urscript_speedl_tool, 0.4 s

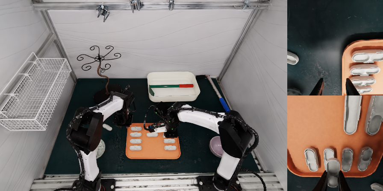R 147 797 385, 0 100 0, 0 0 100, 18. L -109 800 441, -1 100 -4, 100 1 -8, 37. Camera 865, 1 76 65, 100 -1 0

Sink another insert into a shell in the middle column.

speedl(in_tool([0.079, 0.025, -0.001, 0.00, 0.00, -0.03]), a=5) # right
rq_move(221) # right
speedl(in_tool([0.020, -0.099, 0.002, -0.01, 0.00, -0.73]), a=5) # left
rq_move(150) # left
